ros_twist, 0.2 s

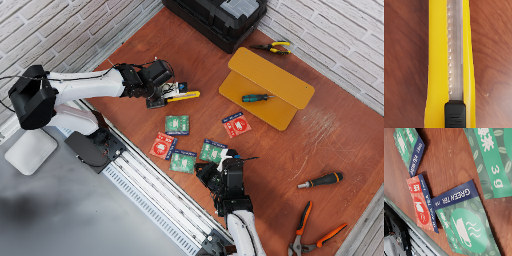R 146 -36 62, 3 78 -63, -4 -63 -78, 0. L 257 227 57, 35 -6 -93, -64 -74 -20, 32. Camera 32 -116 957, 22 20 -96, 66 -75 0

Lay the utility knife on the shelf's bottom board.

right_twist: {linear: {x: 0.000, y: 0.000, z: 0.000}, angular: {x: 0.00, y: 0.00, z: 0.00}}
right_gripper: {position: 0.000}
left_twist: {linear: {x: 0.038, y: -0.110, z: -0.004}, angular: {x: 0.04, y: -0.01, z: -0.09}}
left_gripper: {position: 0.028}
